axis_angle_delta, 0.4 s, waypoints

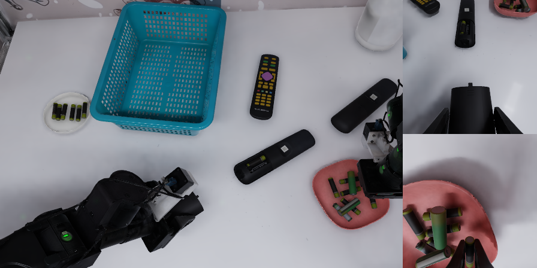R 252 -329 33, -2 0 -100, 4 -100 0, 9. L 199 52 78, 41 -62 -67, -83 -56 1, 50. Camera 10 -15 724, 47 4 -88, 3 -100 -3

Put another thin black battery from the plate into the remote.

right position: 1.3 5.7 4.3; rotation: 0.12 -0.09 0.99 28.6; gripper: 0.0
left position: 0.0 0.0 0.0; rotation: 0.65 0.45 0.61 0.1; gripper: 4.8
